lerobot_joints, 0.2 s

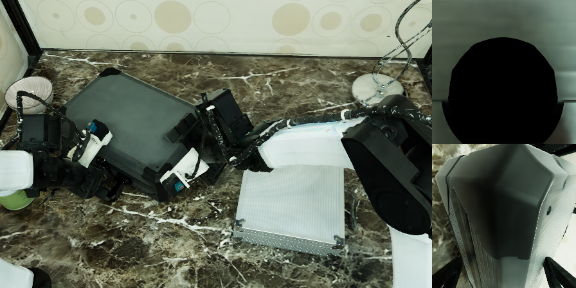R joints 48 114 69 2 -9 -100, 339 91 75, 38 64 -67, 34 58 74, 95. L joints 3 84 30 -6 19 30, 305 275 24, 49 -29 -82, -50 -87 0, 41. Camera -130 0 719, 61 3 -79, 4 -100 0
{"right_j1.pos": 47.8, "right_j2.pos": 113.9, "right_j3.pos": 68.9, "right_j4.pos": 2.3, "right_j5.pos": -9.0, "right_j6.pos": -99.5, "right_grip.pos": 100, "left_j1.pos": 2.5, "left_j2.pos": 84.3, "left_j3.pos": 29.7, "left_j4.pos": -5.7, "left_j5.pos": 19.4, "left_j6.pos": 29.6, "left_grip.pos": 43}

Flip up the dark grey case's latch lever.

{"right_j1.pos": 47.7, "right_j2.pos": 114.1, "right_j3.pos": 68.8, "right_j4.pos": 1.7, "right_j5.pos": -9.3, "right_j6.pos": -99.4, "right_grip.pos": 100, "left_j1.pos": 2.5, "left_j2.pos": 84.5, "left_j3.pos": 30.0, "left_j4.pos": -5.5, "left_j5.pos": 19.4, "left_j6.pos": 29.4, "left_grip.pos": 42}
